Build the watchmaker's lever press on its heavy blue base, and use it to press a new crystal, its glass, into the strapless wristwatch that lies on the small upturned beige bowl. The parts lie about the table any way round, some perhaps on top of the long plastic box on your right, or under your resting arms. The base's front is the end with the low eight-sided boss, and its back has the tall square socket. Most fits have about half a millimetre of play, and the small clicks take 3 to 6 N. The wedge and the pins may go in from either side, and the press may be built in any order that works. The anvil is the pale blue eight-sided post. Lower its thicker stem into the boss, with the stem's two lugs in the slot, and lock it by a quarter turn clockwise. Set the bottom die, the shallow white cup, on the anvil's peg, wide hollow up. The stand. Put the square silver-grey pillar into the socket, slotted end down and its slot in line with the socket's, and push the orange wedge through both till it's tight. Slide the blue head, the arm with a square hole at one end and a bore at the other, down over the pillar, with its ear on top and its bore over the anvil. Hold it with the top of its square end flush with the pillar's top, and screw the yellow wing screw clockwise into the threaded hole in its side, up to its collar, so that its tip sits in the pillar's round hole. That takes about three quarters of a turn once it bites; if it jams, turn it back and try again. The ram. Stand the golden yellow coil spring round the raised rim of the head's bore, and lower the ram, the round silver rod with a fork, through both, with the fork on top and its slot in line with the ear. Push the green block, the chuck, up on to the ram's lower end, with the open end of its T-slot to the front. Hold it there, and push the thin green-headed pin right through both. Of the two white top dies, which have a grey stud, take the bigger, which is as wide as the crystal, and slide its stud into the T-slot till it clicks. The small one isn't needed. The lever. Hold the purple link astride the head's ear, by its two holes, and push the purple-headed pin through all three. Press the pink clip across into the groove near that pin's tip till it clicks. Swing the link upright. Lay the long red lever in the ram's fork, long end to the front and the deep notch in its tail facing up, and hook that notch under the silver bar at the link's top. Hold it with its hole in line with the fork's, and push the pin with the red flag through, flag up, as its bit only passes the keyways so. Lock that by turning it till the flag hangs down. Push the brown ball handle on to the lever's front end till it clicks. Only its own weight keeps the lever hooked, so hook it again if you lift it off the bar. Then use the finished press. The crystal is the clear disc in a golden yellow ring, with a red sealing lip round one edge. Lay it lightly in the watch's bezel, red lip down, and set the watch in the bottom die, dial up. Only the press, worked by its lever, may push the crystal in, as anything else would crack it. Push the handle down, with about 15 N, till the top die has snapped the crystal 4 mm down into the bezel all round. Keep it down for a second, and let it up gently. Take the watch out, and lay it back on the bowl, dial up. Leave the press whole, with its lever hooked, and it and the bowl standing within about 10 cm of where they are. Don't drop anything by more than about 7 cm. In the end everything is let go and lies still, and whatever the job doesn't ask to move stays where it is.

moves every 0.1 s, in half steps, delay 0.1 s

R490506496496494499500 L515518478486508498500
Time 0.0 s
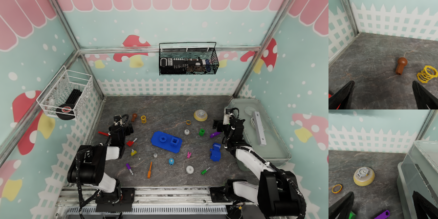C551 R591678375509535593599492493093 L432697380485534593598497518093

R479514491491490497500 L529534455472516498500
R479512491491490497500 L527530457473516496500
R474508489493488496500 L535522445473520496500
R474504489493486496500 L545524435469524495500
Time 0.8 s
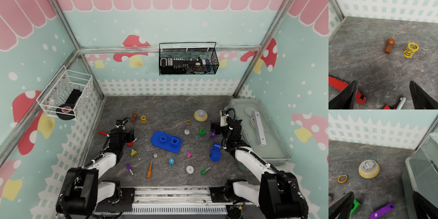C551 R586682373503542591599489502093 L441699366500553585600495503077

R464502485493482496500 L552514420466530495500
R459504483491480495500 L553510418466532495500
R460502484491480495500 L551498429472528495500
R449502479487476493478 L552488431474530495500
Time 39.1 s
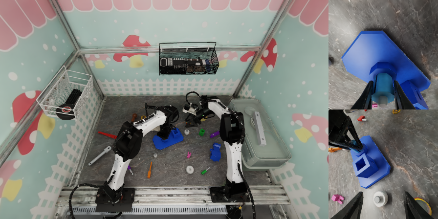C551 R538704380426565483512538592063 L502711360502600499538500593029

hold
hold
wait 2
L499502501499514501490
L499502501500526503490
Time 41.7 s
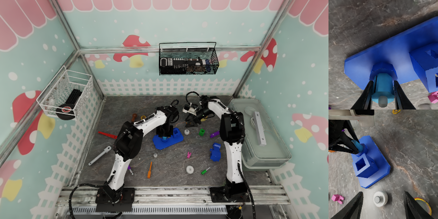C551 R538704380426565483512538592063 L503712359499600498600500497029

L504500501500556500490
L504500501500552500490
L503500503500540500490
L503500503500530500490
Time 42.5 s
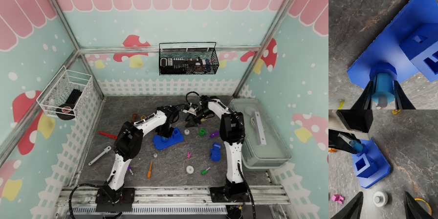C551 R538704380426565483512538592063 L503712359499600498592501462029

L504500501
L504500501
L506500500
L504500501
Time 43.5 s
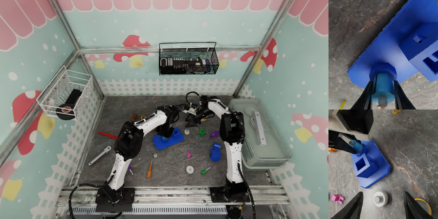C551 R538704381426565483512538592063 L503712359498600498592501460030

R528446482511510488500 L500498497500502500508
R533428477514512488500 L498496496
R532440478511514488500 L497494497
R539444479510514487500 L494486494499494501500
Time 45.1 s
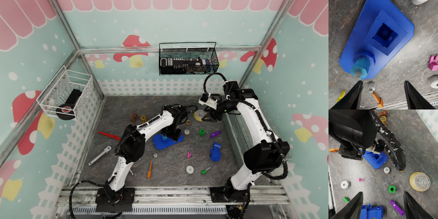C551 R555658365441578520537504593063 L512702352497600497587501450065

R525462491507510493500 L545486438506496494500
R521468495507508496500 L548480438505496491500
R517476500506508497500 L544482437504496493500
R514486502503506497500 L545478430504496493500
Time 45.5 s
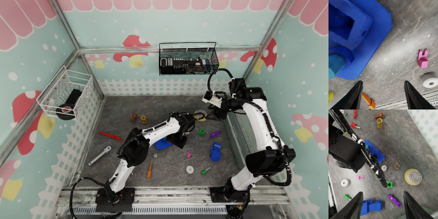C551 R559650362445579527541498591063 L520706341496600497584501446065

R510492504503506497500 L546476428504496493500
R509498505 L542478430504496493500
R509502505 L541476428504498493500
R507502507 L541478425504498493500
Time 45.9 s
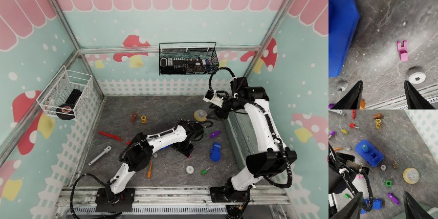C551 R559648362446579529542496591063 L528707329497600498581501442065

R507504507 L538478428503498494500
R507504507 L535482434501500493500
R504504507 L531486447501500493500
R503502506 L527488460503498491500
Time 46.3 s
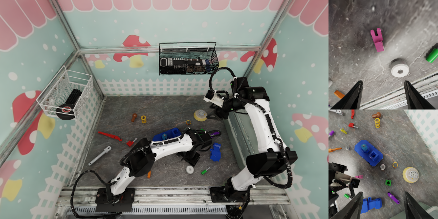C551 R560648362447579529543496590063 L535707318498600498578500437065

R502502504 L523490467501498493500
R500502503 L519492471501498493500
L512498478
L505504483500496497500
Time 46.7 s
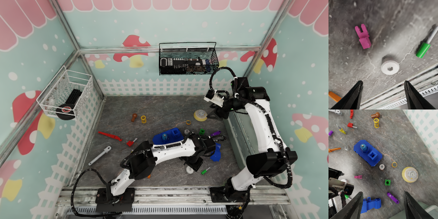C551 R560648363447579530544495590063 L538707313500600499575499434065

L500510486
L497512486500496500500
L498512484500498500500
L500510486
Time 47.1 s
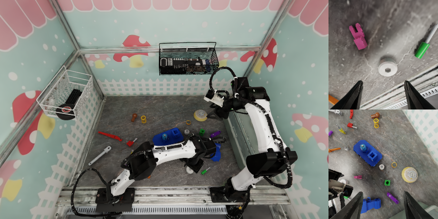C551 R560648363447579530544495590063 L538709312500600499574499433065

L500504489
L497502492
L496500493
L496498493
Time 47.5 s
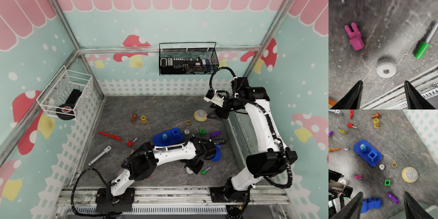C551 R560648363447579530544495590063 L539710311500600499574499432065

L496498493
L496496493
L496496493
L498494496
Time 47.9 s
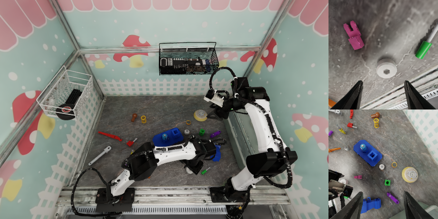C551 R560648363447579530544495590063 L538711310500600499574499433065

L500490497
L501490501
L501490501
L501490501
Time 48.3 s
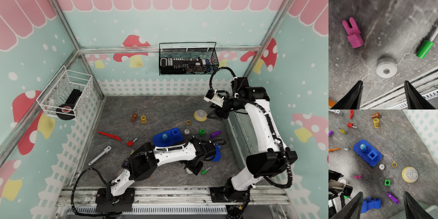C551 R560648363447579530544495590063 L538711310499600498575500434065

L501490501
L508506500500496500500
L514520500499492501500
L516528501499492501500
L517536500499494501500
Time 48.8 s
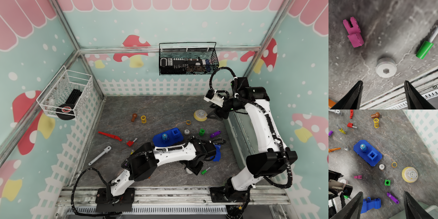C551 R560648363447579530544495590063 L538711310499600498576500435065

L516544501
L514548500
L510544501
L504544498497500506500
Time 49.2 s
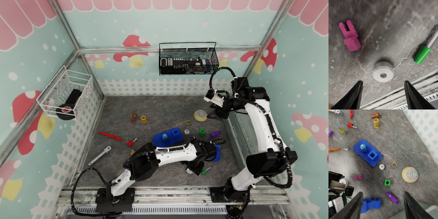C551 R560648363447579530544495590063 L540713310501600499578498437065

L499546499499500507500
L496550499497500509500
L491552497496500510500
L493546496496500510500
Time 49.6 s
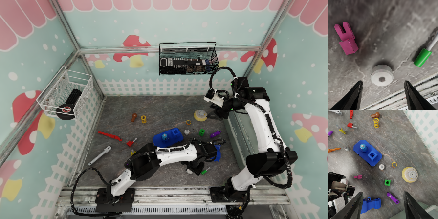C551 R560648363447579530544495590063 L541714310502600499578498437065

L494542497497500509500
L494536497497500509500
L494536497497500509500
L493536499497500509500
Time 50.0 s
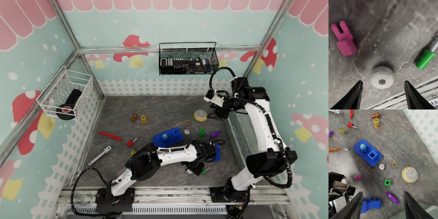C551 R560648363447579530544495590063 L541716310501600499578498438065

L493536499497500509500
L493530499499500507500
L496518499
L499504499
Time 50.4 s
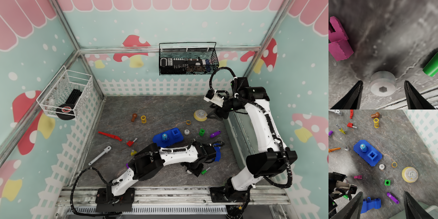C551 R560648363447579530544496590063 L540720310498600497578500438065

hold
L501498499500500500466
L500498500500500500466
L500498500500500500480
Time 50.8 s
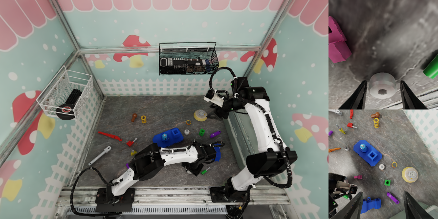C551 R560648363447579530544496590063 L540720310498600498578500438047

L500498500500500500489
L500498500500500500489
L500498500500500500489
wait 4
R497498494493508504500 L500478500
R496496490486518509500 L500460500
R491490483479528513500 L513446504504500487490
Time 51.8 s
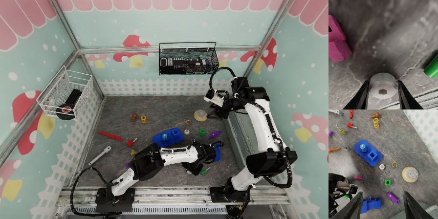C551 R560648363447579530544496590063 L540720309498600497578500438043

R488484475474534516500 L526438508506498473490
R485476469472538518500 L526430511512498459490
R484468465474538519500 L527416515514498447490
R484460462475538520500 L527408521516498440490
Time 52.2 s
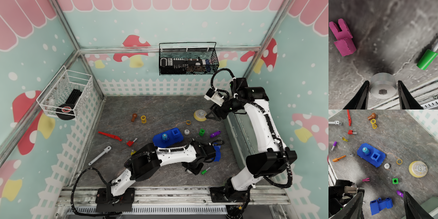C551 R559649361447580527559512580063 L540715309504600499578496438043

R485452461478538520500 L535408527518496437490
R483450459478538520500 L535410530518496437490
R481446459479538522500 L533412535518496437490
R481444459479538522500 L531408540518496437490
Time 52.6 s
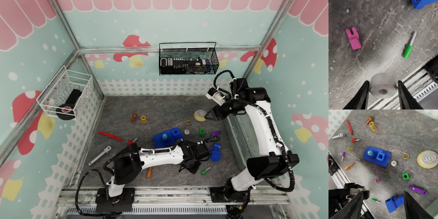C551 R558646357446580525571527565063 L540705310527596506576482438043

R481444459479538522500 L531402543518496434490
R481444459479538522500 L531396543518496434490
R481446459478538523500 L531392543520498433490
R481446459479538522500 L531388543521498434490
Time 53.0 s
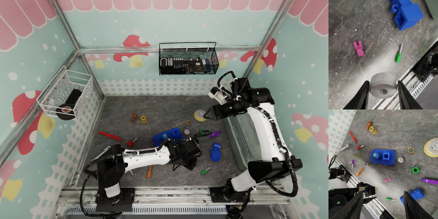C551 R555642352444579525579541546063 L540697314548587512572468439043

R482448461479536522500 L528386543522500433490
R482450464484534520500 L528382543522500433490
R485452466485532519500 L525380543524500432490
R487454468485532519500 L522374543527500431490
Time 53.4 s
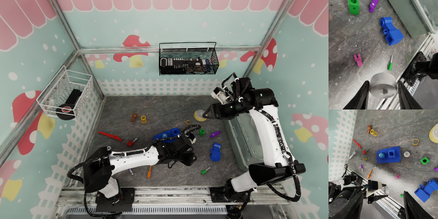C551 R553638348443578525582552526063 L540687319567572518565456438043

R487454471488530519500 L519370543527500431490
R487456471488530519500 L517366543528500430490
R487456471488530519500 L515362542527500429490
R487456473488530519500 L512360539527500429490
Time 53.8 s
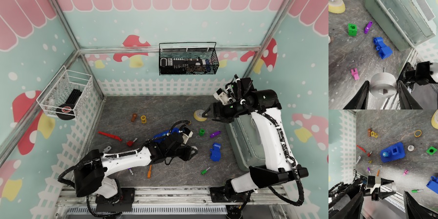C551 R551635345442577526581559507063 L541678324581553524555446436043

R485458475486532517500 L508356538527498429490
R485460478485534519500 L504352537528498427490
R485462478485536519500 L498350534528498427490
R488464480485538519500 L494348530529498426490
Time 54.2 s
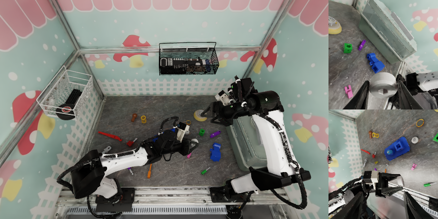C551 R549632342440576526576564488063 L542668330591531529542438434043

R487466485485540519500 L489350529531498427490
R487472493488540519500 L488356527529498429490
R486478500486540517500 L485368527529498431490
R492482506493530513500 L486396517523500447490
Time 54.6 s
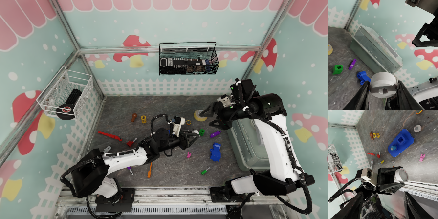C551 R546630339438574527566567467063 L541654335594503533527435429043

R493486510497526511500 L480402512523500450490
R495488511499522510500 L479404508523500453490
R495488509500520508500 L479410510522498454490
R497482509506514506500 L480426506519498463490
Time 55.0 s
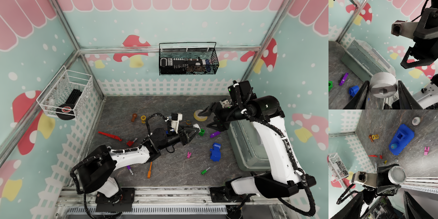C551 R544631339438573527558567454063 L541646338593485533516434426043

R499484507507510504500 L479428505519498466490
R499486504509508503500 L479428505518498467490
R500488503509506503500 L480428509518496467490
R499488501510506501500 L482430510518496467490
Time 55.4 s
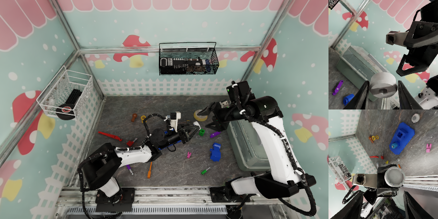C551 R543632339438573528555566449063 L541643339591476533510435425043

R500484503513504501500 L482432508516496471490
R502482504513504501500 L482432510518496473490
R504482504513502501500 L483436512516496474490
R504482504513502501500 L485442510514496477490
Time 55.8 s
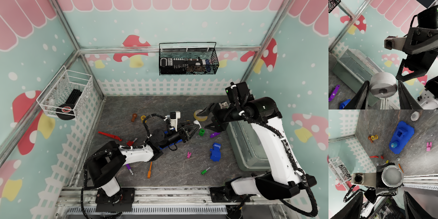C551 R543632339438573527554566447063 L541641341590470533506435424043

R504482504514502500500 L483448506514496480490
R504484504513502501500 L482448502514496483490
R503490503508502500500 L482448502514496483490
R502496504 L483450503512496484490
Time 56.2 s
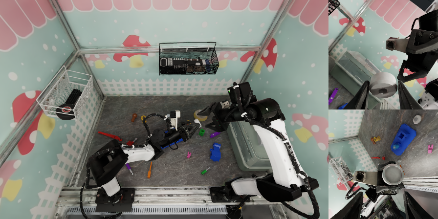C551 R543630339438572531553568450063 L541641341589468532505436424043

R499502504 L483452503512496484490
R497502503 L484456502511496486490
L487468499508496488490
L493482499506498494490
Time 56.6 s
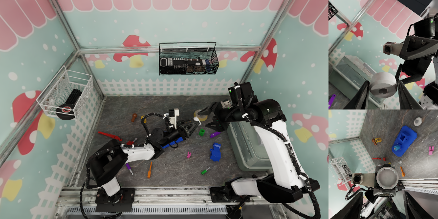C551 R543630339438571533553569451063 L540637342587463532503438422043

L496490499
L497496500
hold
hold
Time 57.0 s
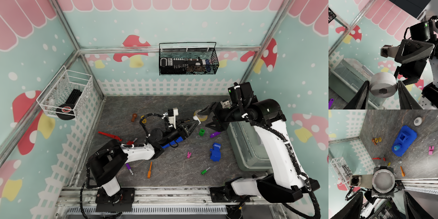C551 R543630339438571533553569451063 L539635342586460532501440420043

hold
hold
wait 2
R493508510501502501500
R486514520504504501500
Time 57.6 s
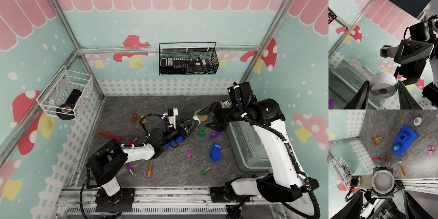C551 R543630340438571533553569450063 L539635342586460532502440420043

R484516523504504501500
R486512520504504501500
R488508516506504500500
R488510513
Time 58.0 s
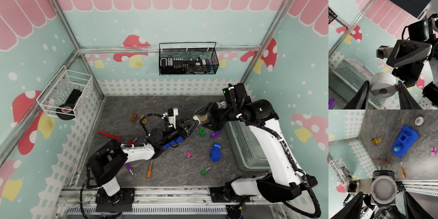C551 R540633342438572533553569450063 L539635342586460532502440420043

R492508509
R495508509
R494510506501502501500
R494514503
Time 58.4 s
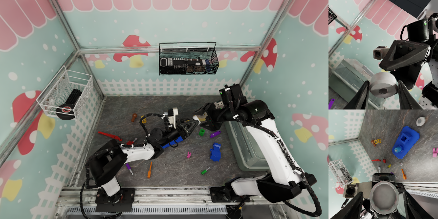C551 R539635343439572533553568450063 L539634342586460532502440420043

R494510500500500500500
R496502499
hold
R501496501
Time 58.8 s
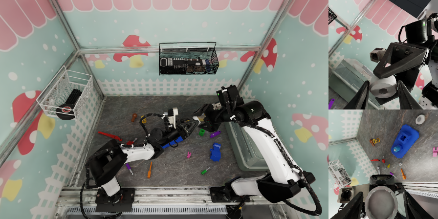C551 R537638343439573532553567449063 L539634342586460532502440420043

R501496501
R503496500
R503496500
hold
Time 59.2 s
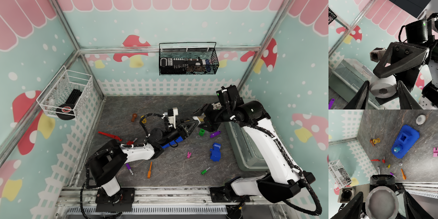C551 R537637343439572532553567449063 L539634342586460532502440420043

hold
hold
R501500499501500501467
R501502499500500500467
